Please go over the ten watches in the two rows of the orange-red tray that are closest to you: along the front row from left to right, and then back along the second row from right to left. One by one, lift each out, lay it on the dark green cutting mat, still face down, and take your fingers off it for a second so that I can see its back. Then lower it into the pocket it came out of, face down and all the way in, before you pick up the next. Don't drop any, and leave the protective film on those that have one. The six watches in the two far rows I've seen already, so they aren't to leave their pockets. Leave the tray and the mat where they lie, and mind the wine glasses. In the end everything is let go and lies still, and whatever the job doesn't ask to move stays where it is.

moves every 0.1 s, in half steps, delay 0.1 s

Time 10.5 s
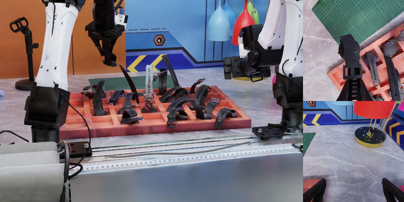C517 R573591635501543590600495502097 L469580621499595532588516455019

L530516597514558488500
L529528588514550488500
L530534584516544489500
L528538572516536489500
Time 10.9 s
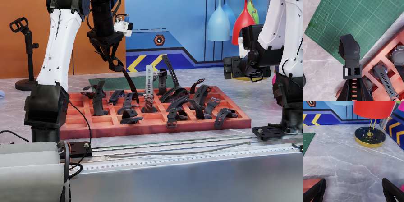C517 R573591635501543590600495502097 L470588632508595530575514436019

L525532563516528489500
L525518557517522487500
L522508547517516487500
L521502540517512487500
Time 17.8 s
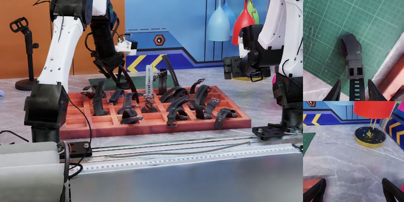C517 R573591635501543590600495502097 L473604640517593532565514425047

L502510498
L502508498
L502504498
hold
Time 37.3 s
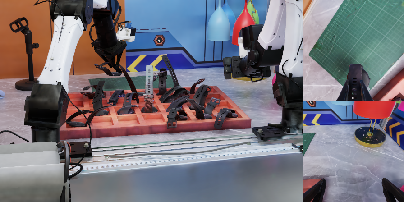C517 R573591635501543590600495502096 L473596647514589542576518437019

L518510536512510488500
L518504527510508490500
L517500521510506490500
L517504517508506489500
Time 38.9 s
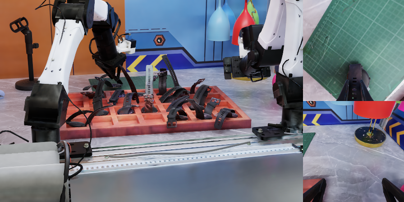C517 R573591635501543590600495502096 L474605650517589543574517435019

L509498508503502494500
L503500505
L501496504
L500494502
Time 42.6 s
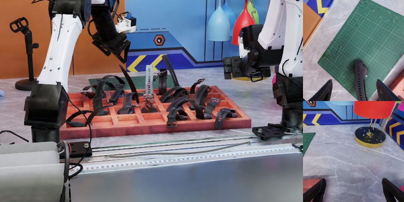C517 R573591635501543590600495502096 L475589650521584549574519435072

L500578500489500502492
L498566500492500501500
L498560498492500501485
L500554502494500501485
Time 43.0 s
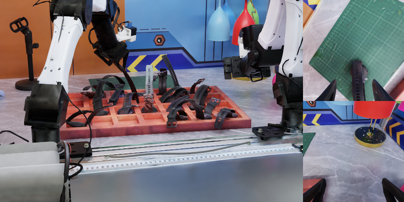C517 R573591635501543590600495502096 L475596650521586547574517435058

L500552502494500501492
L500554500494500501500
L498548498494500501500
L500548498494500501500
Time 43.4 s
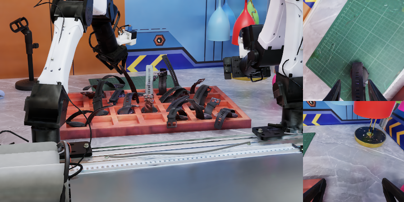C517 R573591635501543590600495502096 L475599651521586547574517435046

L500550500494500501500
L500552500494500501500
L498548498494500501500
L499540496494500501500
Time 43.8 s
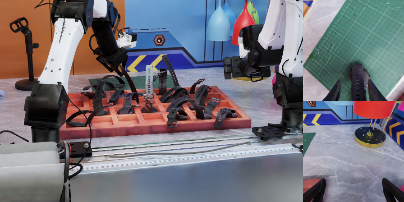C517 R573591635501543590600495502096 L475601651521586547574518435046

L499536496494500501500
L499534494494500501500
L499534494494500501500
L499532494494500501500
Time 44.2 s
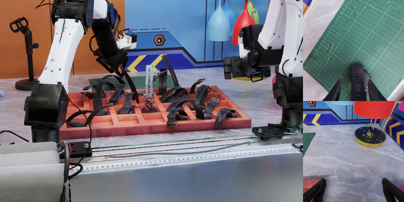C517 R573591635501543590600495502096 L475602652521586546574517435046

L499524496
L498510498
hold
L500496500
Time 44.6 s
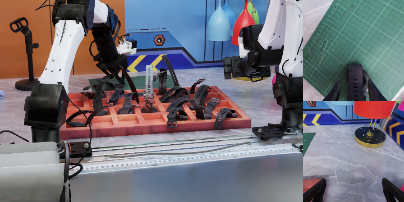C517 R573591635501543590600495502096 L475607651520588544574516434046

L500494500
L500494500
L500494500
L500496500
L500496500
L500496500
L500494500
L500494502
L500494500
L500494502
L500494502
L500494502
L500494502
L500494500
L500494502
L500494500500500500468
L500494502500500500468
L500494502500500500484
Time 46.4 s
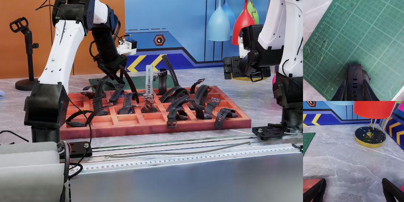C517 R573591635501543590600495502096 L475607651520588544574516434025

L500494500
L500496502
L500494502
L506452509509502497506
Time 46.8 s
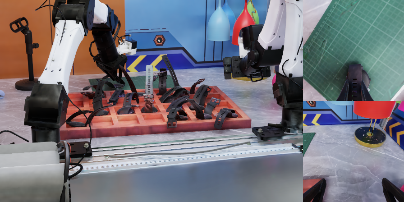C517 R573591635501543590600495502096 L475607650520588543574516434019

L509412516517502497500
L516380501517502497500
L519354483515502497500
L520366455511500498500
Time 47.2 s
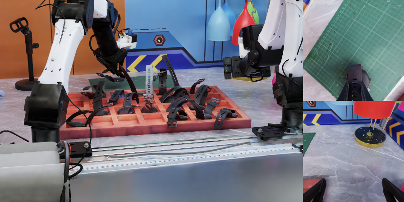C517 R573591635501543590600495502096 L475599651521586546574517435019

L517392436504498499500
L516424418496494499500
L518450408490492500500
L517458405490488500500
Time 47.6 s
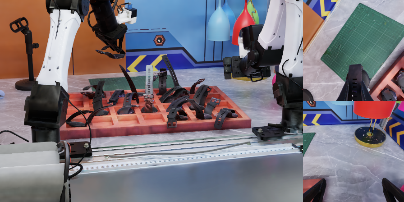C517 R573591635501543590600495502096 L476579644521584550575520436019

L512452407492486501500
L511446413496482499500
L511446417498478500500
L509458414498472500500
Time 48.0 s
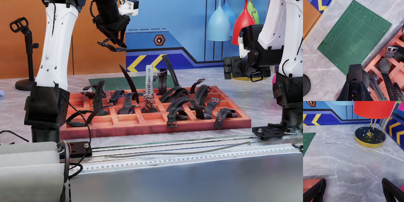C517 R573591635501543590600495502096 L478570630518585549578518440019

L509472412496468499500
L506482410494462499500
L503486411496458499500
L501486413496456499500
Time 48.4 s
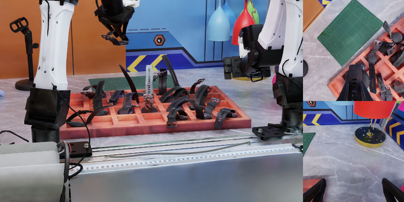C517 R573591635501543590600495502096 L481563617513586550585516450019

L499486413498454502500
L499484413498452502500
L495486412498450502500
L494500410496452501500
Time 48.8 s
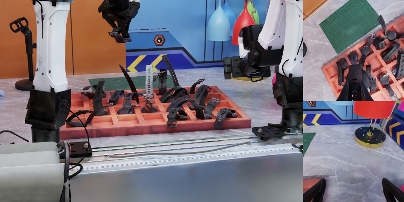C517 R573591635501543590600495502096 L483559605504586551593516466019

L490514409495454503500
L489536411497460504500
L490548417499464506500
L493558426501468504500
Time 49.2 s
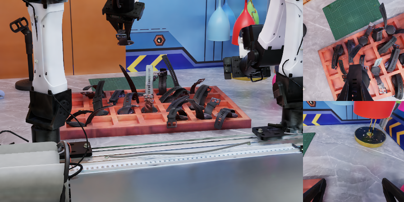C517 R573591635501543590600495502096 L484560591496587550597515482019

L495558434504472503500
L498562441506476501500
L501562447508478499500
L502562452508480499500
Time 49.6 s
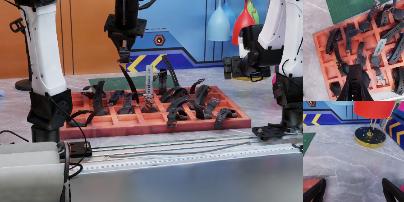C517 R573591635501543590600495502096 L484569578490588546598516491019

L502564454508482499500
L500564453508484501500
L500566453508484501500
L497564459508484501500
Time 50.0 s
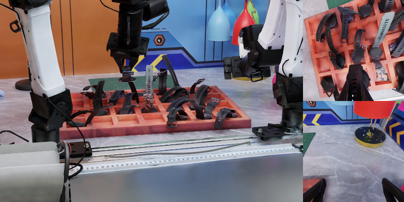C517 R573591635501543590600495502096 L486580569488588545599516495019

L494560466508484503500
L492550476510484504500
L491542484510486504500
L490538488507490505500
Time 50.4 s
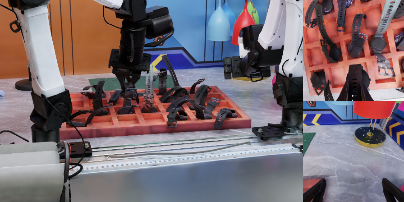C517 R573591635501543590600495502096 L486588563486588545599516500019

L487536492507492507500
L487534492505494509500
L487532494504496511500
L485532495504496511500
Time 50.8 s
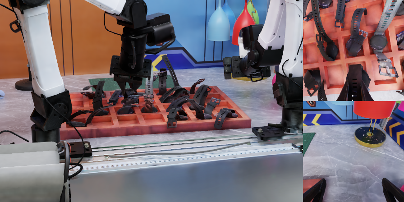C517 R573591635501543590600495502096 L487592561486588546599514503019

L485532495504496511500
L482534497504498511500
L484532497504498511500
L482526497504498511500
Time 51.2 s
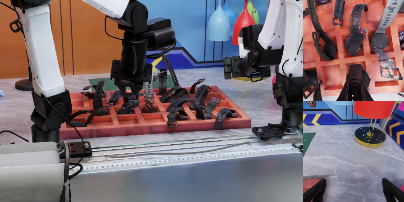C517 R573591635501543590600495502096 L487594561486588546599514504019

L484520497504498511500
L482518497504498513500
L480516497504498513500
L480516497504498513500
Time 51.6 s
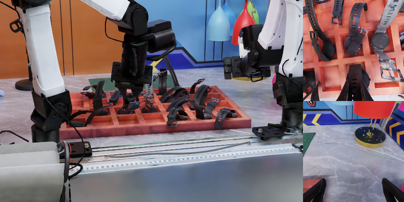C517 R573591635501543590600495502096 L487595561486588546599514504019

L480516497504500513500
L482514497502500511500
L488508500501500506500
L496502501
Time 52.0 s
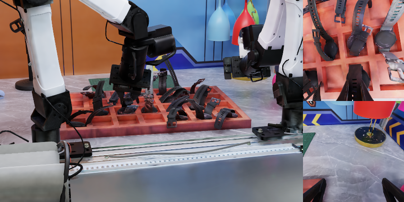C517 R573591635501543590600495502096 L485597561482587547598518504019

hold
hold
hold
hold
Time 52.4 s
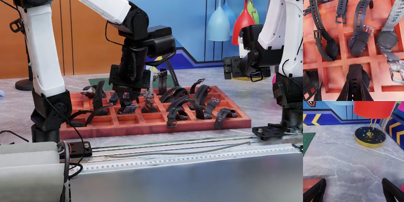C517 R573591635501543590600495502096 L485597561481586547598519505019

L503512496
L507520495500504500500
L509524494
L509514495
L508510499
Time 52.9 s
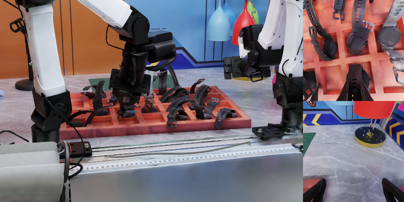C517 R573591635501543590600495502096 L485600560481586547598520503019

L506510503
L504516501
L502518500
L504516501
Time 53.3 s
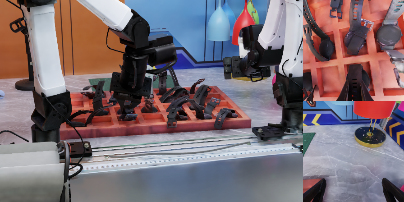C517 R573591635501543590600495502096 L486602560482586547598519503019

L504510501
L506504501
L504500501
hold
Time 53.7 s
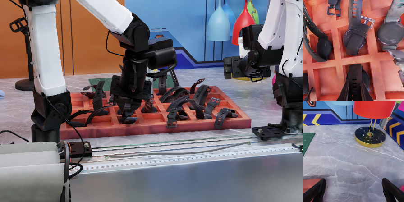C517 R573591635501543590600495502096 L486604560482586547598519503019

hold
hold
L500500500500502500527
L500500500500502500527
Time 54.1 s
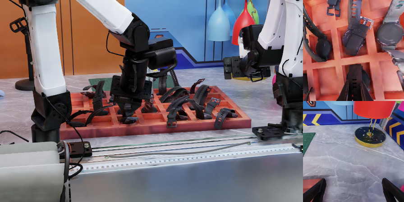C517 R573591635501543590600495502096 L486604560482586547598519503025

L500500500500500500516
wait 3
L512460502501500492500
L526422504505500485500
L552388507503508470500
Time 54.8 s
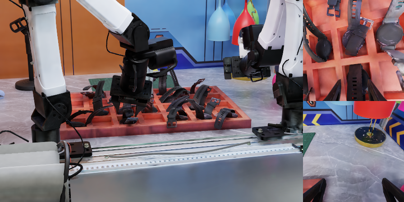C517 R573591635501543590600495502096 L486603560483586548598518503046

L570374506501514458500
L577394499496518455500
L578418495491524456500
L587448493489526457500
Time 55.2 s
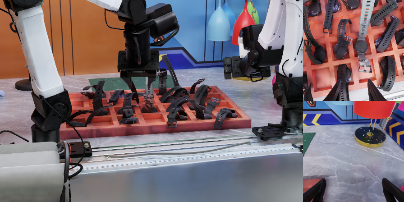C517 R573591635501543590600495502096 L496585562502585552600498499046

L594462494491528456500
L596484497491526456500
L590496497493526460500
L578510497491522468500
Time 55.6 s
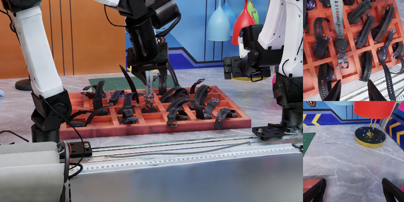C517 R573591635501543590600495502096 L507581560521586547598482489046

L562522497492518476500
L551520501493514481500
L542514503497512481500
L538508505497512481500
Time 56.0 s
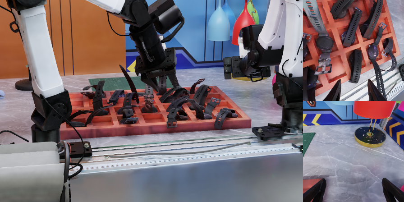C517 R573591635501543590600495502096 L514586559531586542595474485046

L533504506499510484500
L529504507498508487500
L525506508500506490500
L521510508500506490500
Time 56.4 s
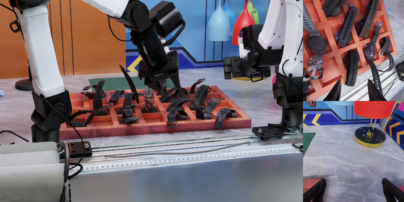C517 R573591635501543590600495502096 L516588559535585540594470483046

L519510507499506492500
L517504507499506492500
L517496507499504492500
L515494507499504492500
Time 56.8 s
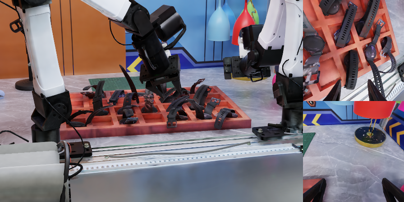C517 R573591635501543590600495502096 L517590560535585540594470482046

L513494504499504492500
L513494504499504492500
L511496504499504494500
L508498501
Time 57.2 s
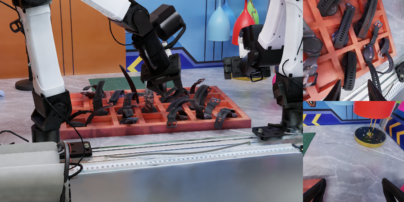C517 R573591635501543590600495502096 L518589560537584540593467482046

L506500501
hold
hold
hold
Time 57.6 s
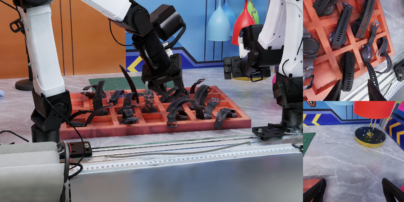C517 R573591635501543590600495502096 L519590560539584539592466481046

hold
L503518507
L508534510
L506536509
L507536507
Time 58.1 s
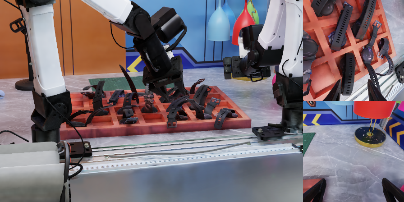C517 R573591635501543590600495502096 L519592561538584539592467481046

L509526508
L510524510
L505518505
L505516505
